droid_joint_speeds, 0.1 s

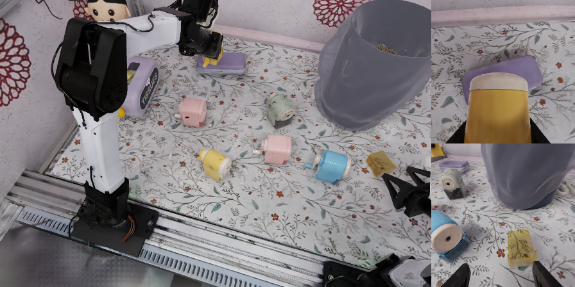R joints -43 72 20 -9 -66 -54, 255 -335 92, 78 52 -36, 54 -84 -6, 65. L joints -11 112 88 -25 -2 -5, 515 212 138, 65 -9 -75, -11 -99 3, 48. Camera -134 -5 695, 50 16 -85, 28 -96 -2

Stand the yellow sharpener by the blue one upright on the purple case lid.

[0.04, 0.72, -0.18, 1.14, 0.03, 0.20, 0.28, -0.02, 0.28, 0.26, -0.07, -0.29, -0.26, 0.66]
